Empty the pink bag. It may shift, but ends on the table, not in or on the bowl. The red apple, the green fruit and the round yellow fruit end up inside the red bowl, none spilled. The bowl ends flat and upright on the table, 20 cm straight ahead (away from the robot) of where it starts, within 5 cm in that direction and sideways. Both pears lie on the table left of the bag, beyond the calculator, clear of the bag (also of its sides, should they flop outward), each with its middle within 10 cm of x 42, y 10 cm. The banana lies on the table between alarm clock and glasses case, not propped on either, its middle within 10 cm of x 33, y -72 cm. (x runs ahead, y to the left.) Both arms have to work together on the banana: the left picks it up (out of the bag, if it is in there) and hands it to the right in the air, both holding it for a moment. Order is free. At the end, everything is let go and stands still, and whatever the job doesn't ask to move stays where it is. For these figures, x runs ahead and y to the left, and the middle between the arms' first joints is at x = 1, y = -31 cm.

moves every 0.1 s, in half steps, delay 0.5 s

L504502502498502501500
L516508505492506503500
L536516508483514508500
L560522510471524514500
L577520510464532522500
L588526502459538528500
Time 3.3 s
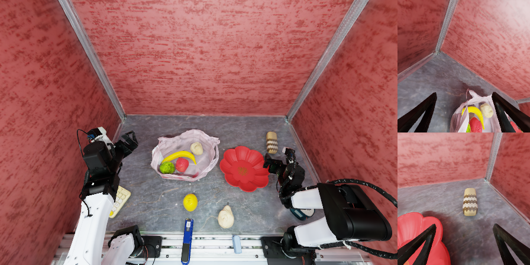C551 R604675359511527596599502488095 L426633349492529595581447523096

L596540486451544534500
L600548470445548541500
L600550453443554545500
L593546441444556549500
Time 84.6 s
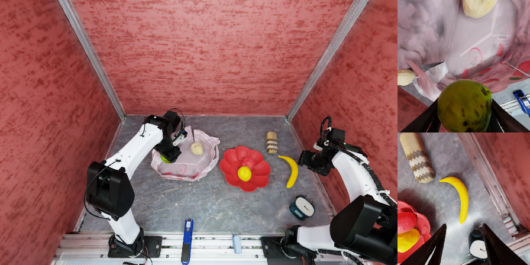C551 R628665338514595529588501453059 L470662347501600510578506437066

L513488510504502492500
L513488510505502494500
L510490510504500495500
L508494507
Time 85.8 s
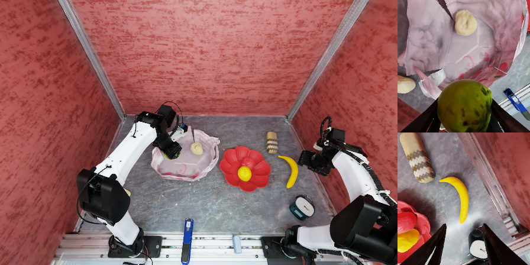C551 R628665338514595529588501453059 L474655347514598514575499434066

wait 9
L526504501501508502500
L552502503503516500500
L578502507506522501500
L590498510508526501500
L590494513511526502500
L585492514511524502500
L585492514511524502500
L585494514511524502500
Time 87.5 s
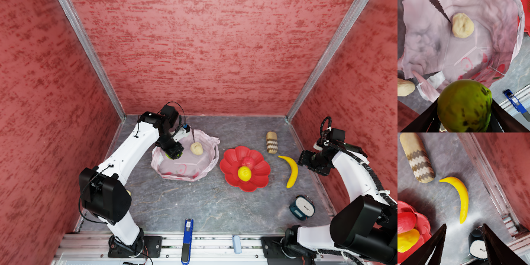C551 R628665338514595529588501453059 L478656348515598514572499431065

L587496513511526502500
L587496513511526502500
L587496513511528502500
L586494511510528503500
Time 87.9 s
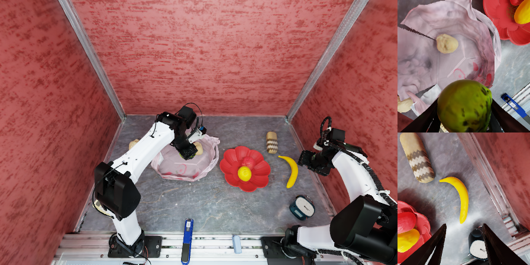C551 R628665338514595529588501453059 L494656348517597515561502421065

L585496507510530503500
L582500504509530506500
L577512500508530507500
L577522500508530507500
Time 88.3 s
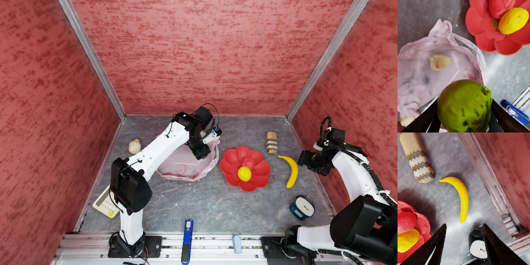C551 R628665338514595529588501453059 L509656350520596517551505414065

L567540500508530507500
L561554502508530507500
L555564504509530506500
L557568510511530502500
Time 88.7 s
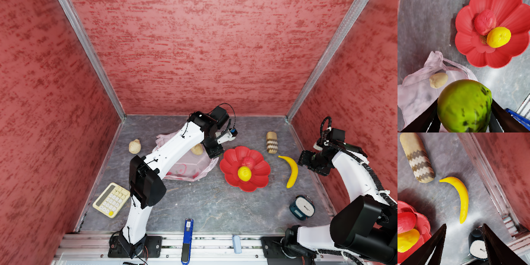C551 R628665338514595529588501453059 L524655352524595519538509408065

L557574510513530500500
L557580510511532502500
L556580511511532502500
L550574510511528502500
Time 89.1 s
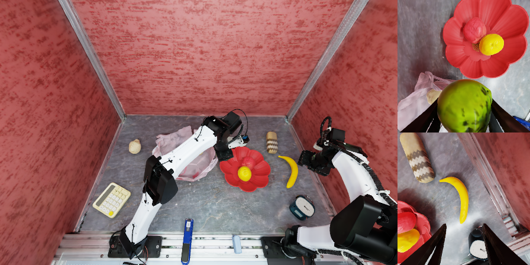C551 R628665338514595529588501453059 L536661351524595518524512404065

L539562506510524500500
L529550506509520498500
L522542506507516500500
L519538506507514500500
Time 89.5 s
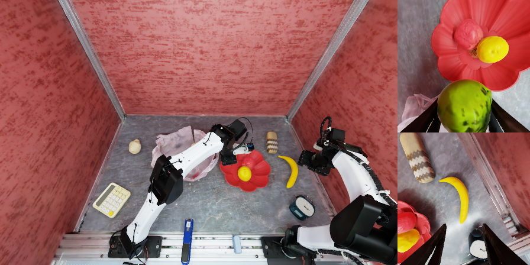C551 R628665338514595529588501453059 L543672352526595518511516402065

L515538504504512499500
L512534499503510500500
L510532497501508502500
L510530497501506502500
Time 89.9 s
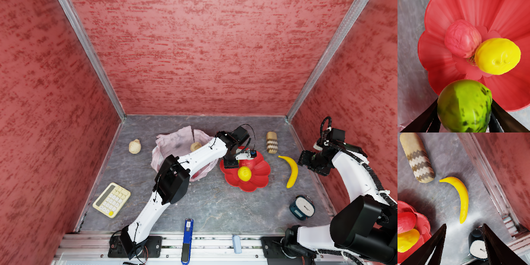C551 R628665338514595529588501453059 L548681352527594519501519402065

L508534497500506503500
L506536495500506503500
L506532495500506503500
L505526494500506503518
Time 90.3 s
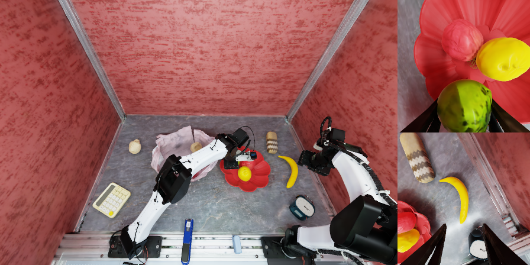C551 R628665338514595529588501453059 L549684353529594520498521402065

L505518494500504503518
L505516494498504501512
L502516493
L502516493
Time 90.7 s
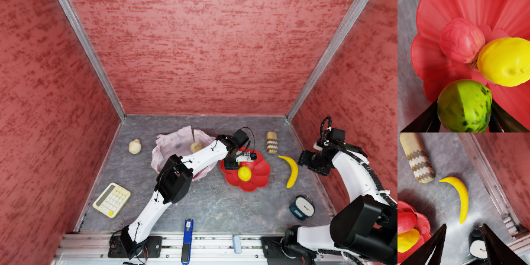C551 R628665338514595529588501453059 L550686354529594520498522402065

L502516493
L502514493
L501510494
L500502497
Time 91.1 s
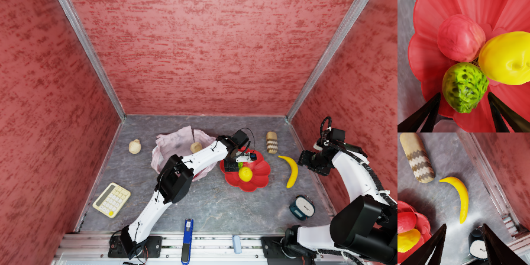C551 R628665338514595529588501453059 L550687354529594520497522402082

hold
hold
hold
hold
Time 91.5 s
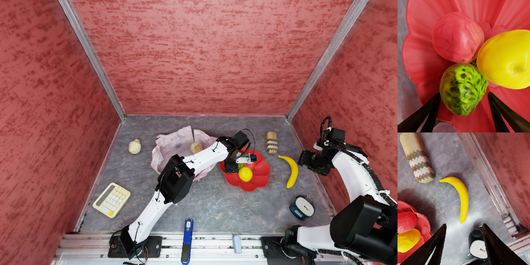C551 R628665338514595529588501453059 L551689353529594520496522402082

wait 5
L494474499
L490448500
L480418500499494498500
L476388501499488496500
L464382505498480494513
L450378510497474492513
L434384522496468491507
L424394529494466492500
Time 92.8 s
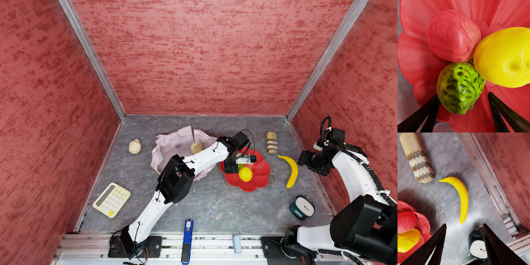C551 R628665338514595529588501453059 L550689352528594518495520402082

L419408533494464492500
L419418533494466492500
L420420530494466492500
L421418531494466489500
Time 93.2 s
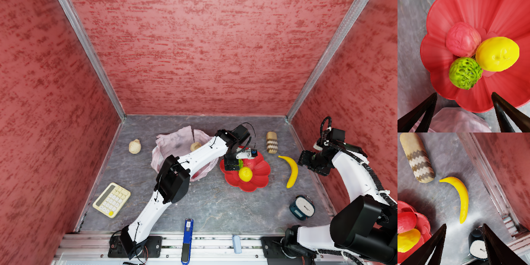C551 R628665338514595529588501453059 L547677353528594518502518402095

L421422534496468488500
L417430532494468489500
L417446532496468491500
L418458531496468491500
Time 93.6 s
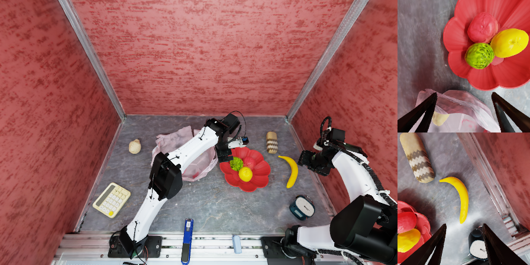C551 R628665338514595529588501453059 L536669360526595518518514403095

L423478530496468491500
L425492526496468491500
L431506529497468490500
L438510534502468489500
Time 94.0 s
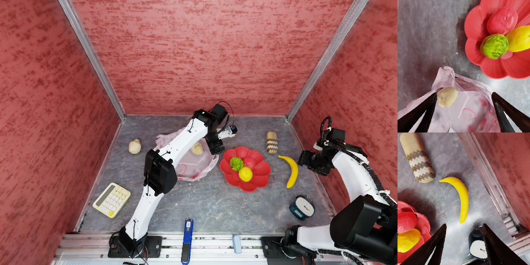C551 R628665338514595529588501453059 L524664367526595518533509406095

L461492529504476489500
L476492525507478490500
L486494521509480488500
L485506514506480491500
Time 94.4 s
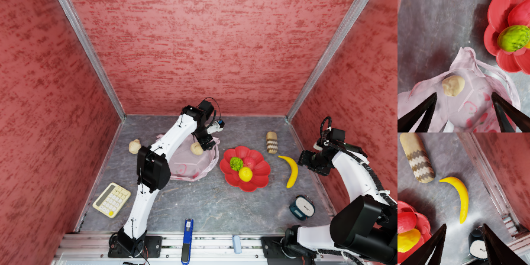C551 R628665338514595529588501453059 L513666371525595517546504411095

L484496515506484491500
L489484518510486493500
L492482516510490493500
L493486510508492494500
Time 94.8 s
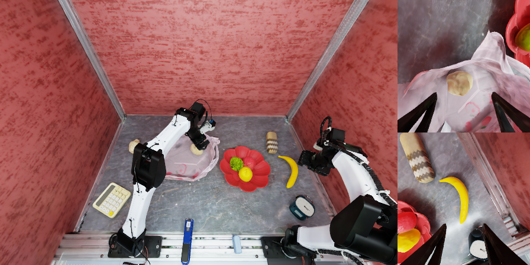C551 R628665338514595529588501453059 L505673375524596517558500418095

L492486509509494496500
L493484510509494496500
L493482510509494496500
L493478510509494496500
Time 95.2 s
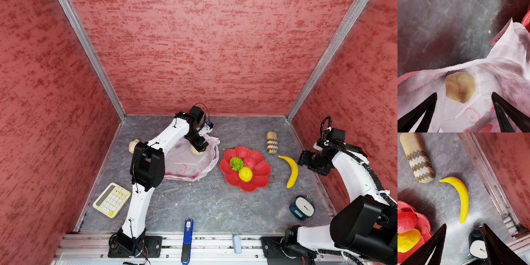C551 R628665338514595529588501453059 L504679375525595517562498422095

L492478509509496496500
L490474507508496497500
L490468507508496497500
L492464509509496496500
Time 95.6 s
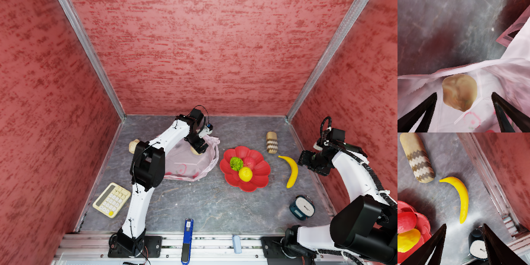C551 R628665338514595529588501453059 L504683375525595517563497422095

L492466509509496496500
L490466507508496497500
L492468506508496497500
L495476504505496496500
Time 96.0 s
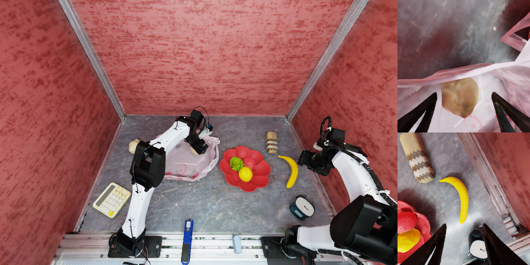C551 R628665338514595529588501453059 L504685376525595517563498422095

L498490501
hold
L499510498
L499508498
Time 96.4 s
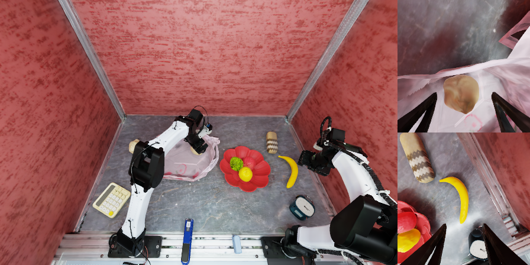C551 R628665338514595529588501453059 L503682376526595519564499423095

L499508498
L500506500
L502506499
L502506499
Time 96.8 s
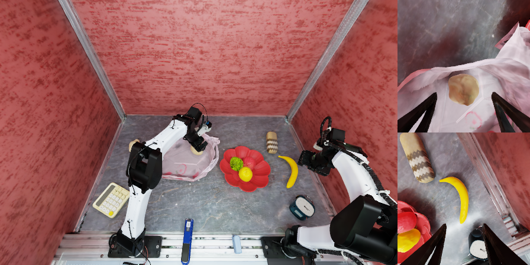C551 R628665338514595529588501453059 L503679377527594522565500424095

L502506499
L500506500
L500506500
L500506500
L500506500
L500506500
L500506500
L500506500
L500506500
L500506500
L495528496
L489544496
L489544496
L492534503
L500522510
L500526507
L501524504
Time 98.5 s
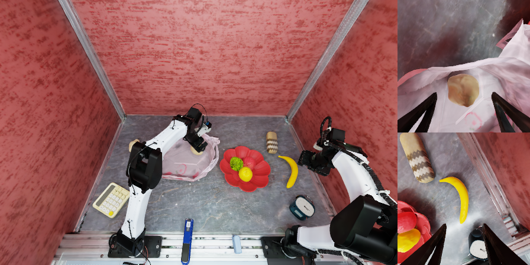C551 R628665338514595529588501453059 L503681376527594521565499424095

L502518506
L500520503
L497524500
L496528498
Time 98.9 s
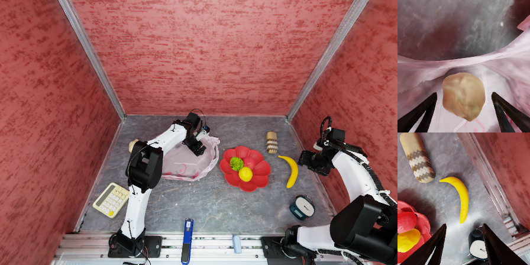C551 R628665338514595529588501453059 L501688375526594520565498424095

L494532495496502505500
L491530492495502506495
L489528488493502508495
L486528485493500508490
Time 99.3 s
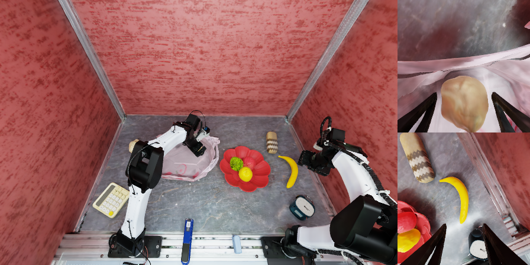C551 R628665338514595529588501453059 L502690376528593522565499424095

L488526484492500509490
L488526484492500509490
L487526482490500507490
L488524484490500507490
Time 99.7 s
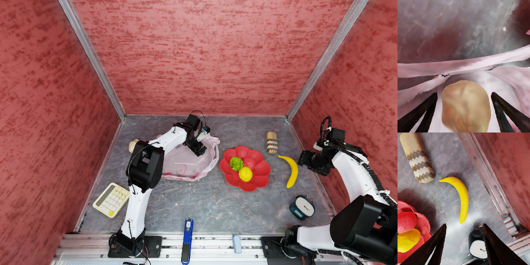C551 R628665338514595529588501453059 L503690378529592524565500424094

L488524484492500506490
L490522483492500506490
L488522481490500507490
L488520484492500506490
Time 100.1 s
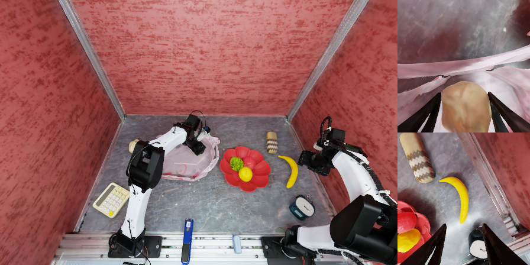C551 R628665338514595529588501453059 L503690378530592525565500424078

L489516486492500506490
L489516486492500506495
L489492486492500506495
L489466486492500506495
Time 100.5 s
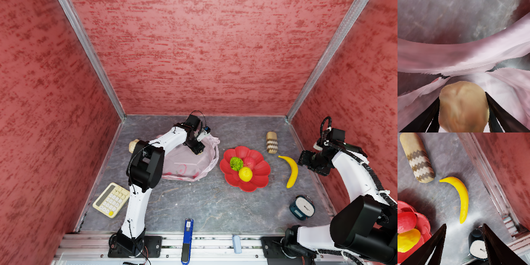C551 R628665338514595529588501453059 L503691378530592525564500424066

L490430487494500505505
L496394495
L503362508506500498500
L512340519512500493500
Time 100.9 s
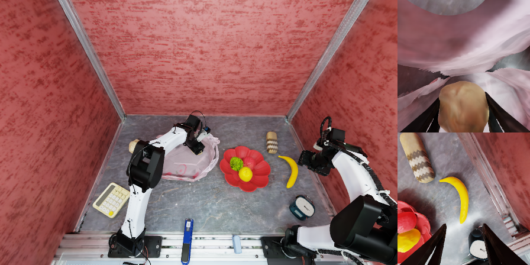C551 R628665338514595529588501453059 L503691378529592525564500424066

L513340520514502492500
L510352513512502493500
L508378507510502493500
L506396501508502494500
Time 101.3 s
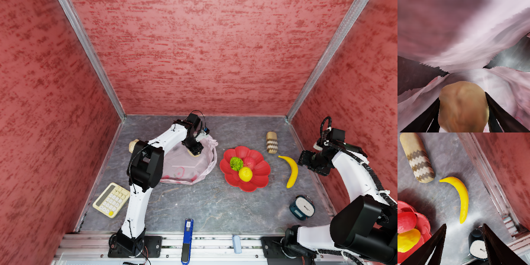C551 R628665338514595529588501453059 L500687374523596515565497424066

L506424501508502494500
L506442505510500493500
L508452507511500492500
L512452516517502490500
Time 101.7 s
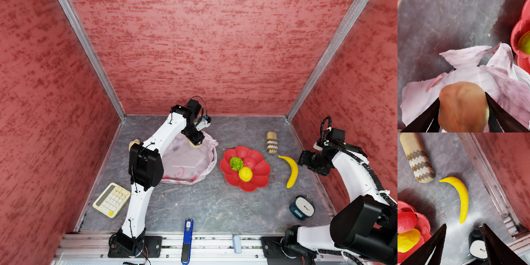C551 R628665338514595529588501453059 L501669376523596518565498424066

L514446522520502487500
L516444525523500488500
L515446524520500487500
L514446519519500488500
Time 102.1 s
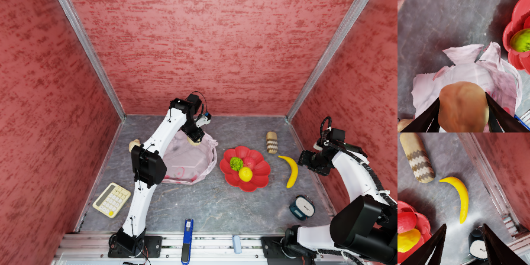C551 R628665338514595529588501453059 L500663374522597513565496424066

L510452513516500491500
L505464504510500493500
L504478499505500496500
L502494499
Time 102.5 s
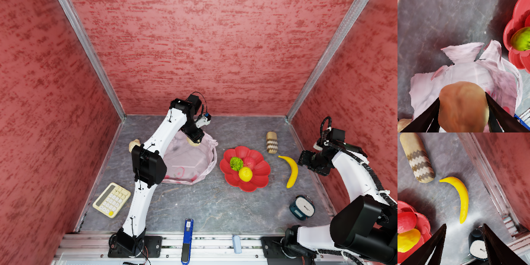C551 R628665338514595529588501453059 L500663374522597514565496424066

L500506497
L500510497
L500510497
L500510497
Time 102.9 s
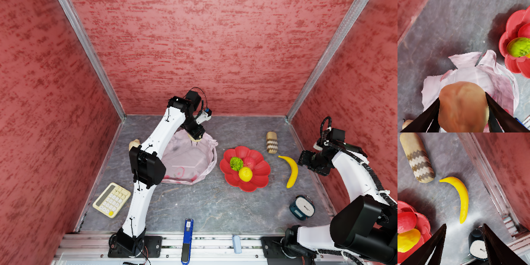C551 R628665338514595529588501453059 L501657377526594521565499424066

L500510497
L500510497
L499510498
L499508498
L500508497
L500508500
L501508502
L501508502
L501508502
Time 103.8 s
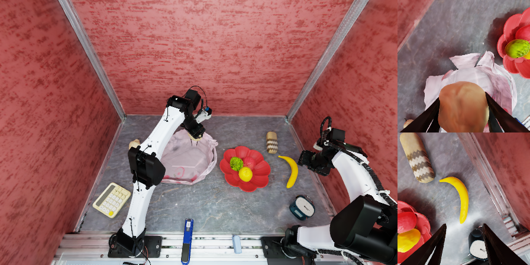C551 R628665338514595529588501453059 L501655377526594522565500424066

R485502494500498500500 L475504496505496496500
R472504486500494500500 L450502490511490494500
R457506479500492500520 L423488487518486491500
R454504475502492499520 L416446505535482484500
R452502473503492498511 L419426515546482481500
R454504472503494498500 L424434512544484482500
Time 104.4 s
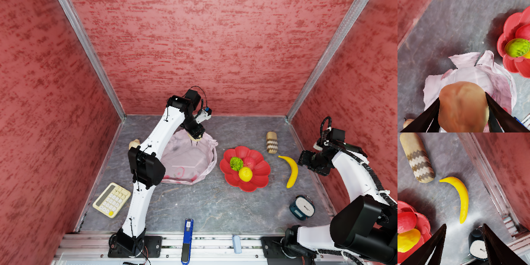C551 R628665338514595529588501453059 L501656376526594521565499424066

R455506473503494498500 L426448508540486483500
R458506474503494498500 L425458506536486485500
R458506474503496498500 L422460503536486485500
R458504474502496496500 L423456500538486487500
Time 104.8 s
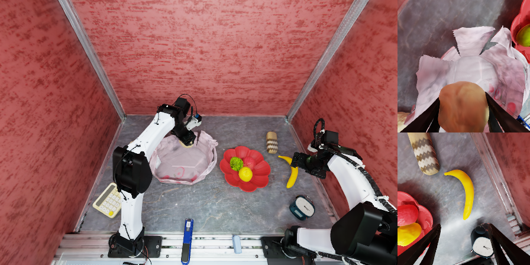C551 R621666336512595529591502458079 L488662371524594522571498429066

R458504474502496496500 L422454499538488487500
R460506473500496497500 L422452499539488489500
R460510470499496498500 L422456499539488489500
R461510467499496498500 L422458496537488490500
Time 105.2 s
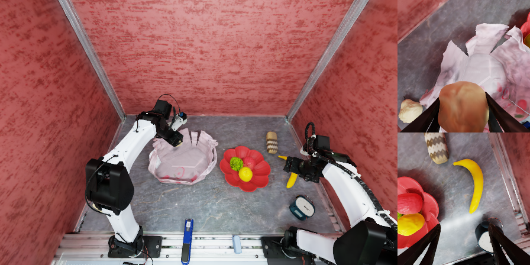C551 R613667332510595531593502464079 L474658369527589537578502437066

R459510465498496497500 L424458495537490490500
R459510465499498496500 L424456495537490490500
R461510467499498496500 L424458495538490491500
R465512466499498496500 L424458492537490493500
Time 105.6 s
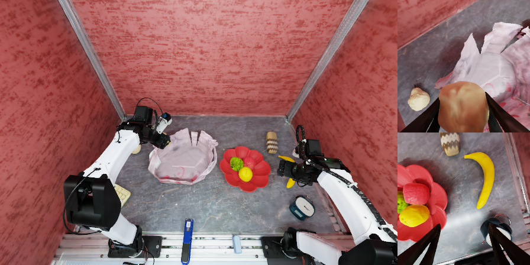C551 R605668329508594533595503470079 L460656367527583549584504446066

R466512468499500496500 L427468492537490493500
R466512468499500496500 L427476492537490493500
R466510468499500496500 L437498492538492494500
R468510467499500496500 L445514496538492494500
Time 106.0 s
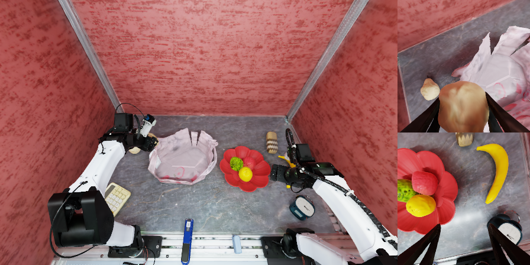C551 R596669325505594534597503477079 L445654364526575561590505456066

R469510468499500496500 L456526501539492496500
R469512468499500496500 L459526505540490497500
R469512471499500496500 L457524509543488498500
R469512471501500494500 L456526511543486498500
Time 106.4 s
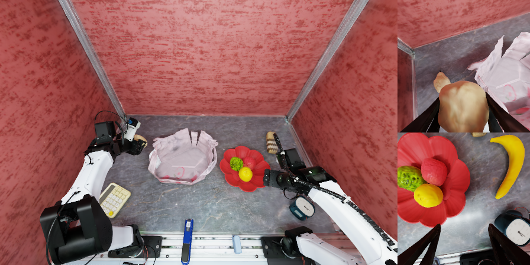C551 R589670321504594535598503482079 L433654362523568570594504465066

R470510473501500494500 L454534512542484496500
R471512471501500494500 L454536512540484497500
R474512475501502494500 L460530513542484499500
R478514477501502492500 L465518513541486502500
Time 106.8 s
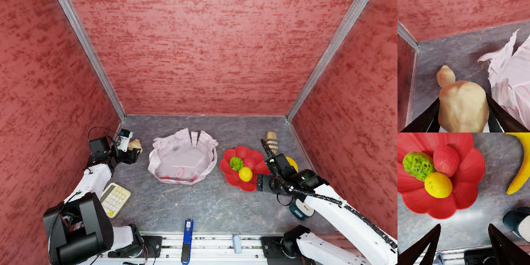C551 R579671317501594535599503488079 L424666358521559578596501473066

R487514482501504492500 L474498515540488503500
R495516486501506492500 L479486516536492505500
R498516491502506493500 L484480515533494508500
R500518493502504493500 L489486508528494507500
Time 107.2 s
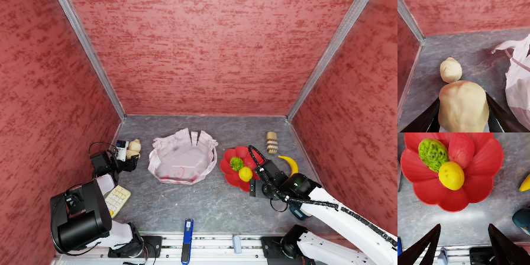C551 R571671313498593535600504494079 L417679357516550585599498483066

R499516496502502493500 L492490503522494506500
R503510500504504495500 L493484500519496506500
R503512500504504495500 L493484500515496506500
R503516500504502495500 L494490499512498506500
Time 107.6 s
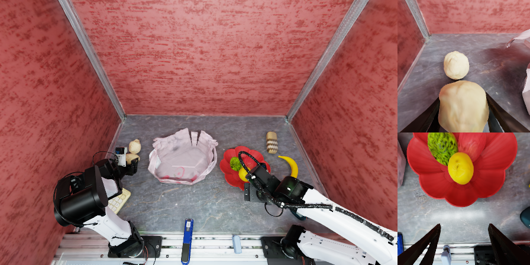C551 R566672310498594535600503497079 L415687357512543590599496489066

R500520500504502495500 L496496495509498506500
R500520500504500495500 L498502494508498504500
R498516501504502495500 L498502494507498502500
R502512503504502495500 L498500491504498502530
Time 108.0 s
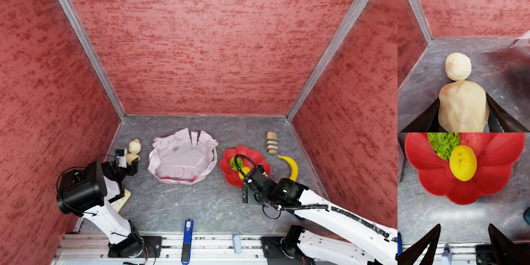C551 R564674308499594535600503497079 L414689359510536593599497490066

R505508504505504494500 L498500491503498500530
R509506506505504494500 L499498488503498500519
R511506504504504495500 L500498490
R511506504504502495500 L498496491
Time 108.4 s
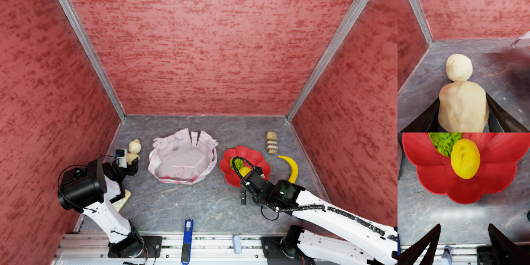C551 R563676307498594534600502498079 L413689360509533594600499490066

R511506504504502495500 L498494491
R511504504504502495500 L498494494
R506502505 L499494496
R504500502 L499494498
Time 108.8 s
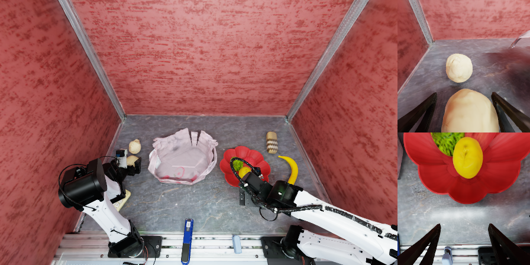C551 R562677307498594535600502499079 L413690360510533594600499490095

hold
hold
hold
hold
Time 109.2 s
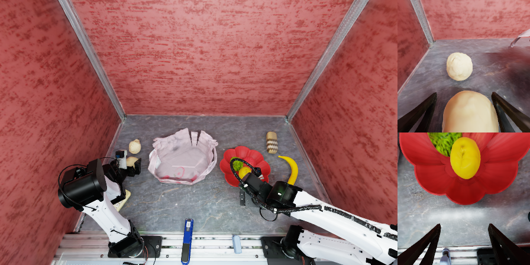C551 R563678307500593536600501498079 L413690359509532594600499491095

R499524498 L501474502
R497546500 L500448500
R495568504 L500420500494500502500
R488572514 L500408500487500502500
